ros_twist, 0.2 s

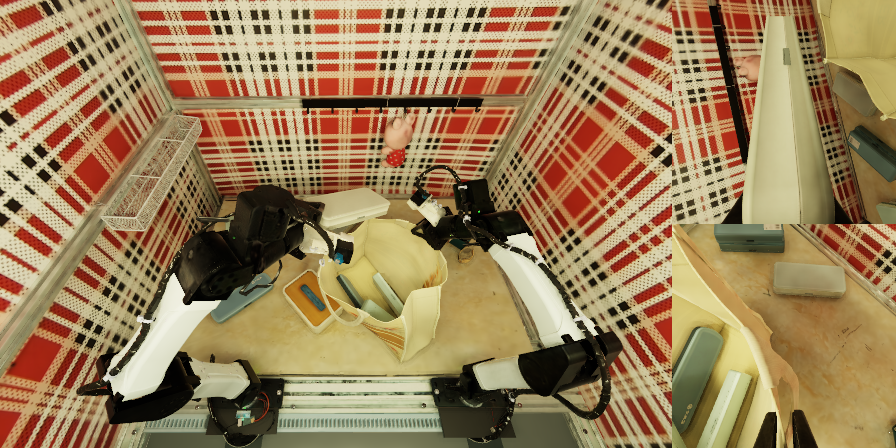R 346 -166 294, 50 48 -72, 74 -67 7, 9. L 248 95 470, 78 -46 -41, -35 23 -91, 31. Camera -118 57 886, 63 0 -77, 0 -100 -1

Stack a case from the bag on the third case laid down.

right_twist: {linear: {x: 0.000, y: 0.000, z: 0.000}, angular: {x: 0.00, y: 0.00, z: 0.00}}
right_gripper: {position: 0.000}
left_twist: {linear: {x: 0.147, y: 0.026, z: -0.021}, angular: {x: -0.08, y: -0.10, z: 0.19}}
left_gripper: {position: 0.000}
